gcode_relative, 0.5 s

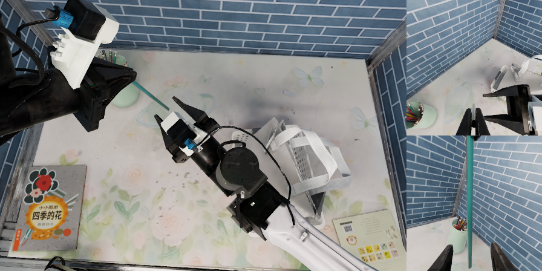R 360 73 338, 70 71 7, 67 -68 31, 44. L 359 124 458, 61 -61 -50, -71 -71 0, 5. Camera 147 -1 796, 34 1 -94, 6 -100 1

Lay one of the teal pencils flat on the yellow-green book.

T1 G91 G1 X16.6 Y15.1 Z1.4 A-0.1 B0.1 C0.0 S27.7
T2 G91 G1 X0.0 Y0.0 Z0.0 A0.0 B0.0 C0.0 S0.0
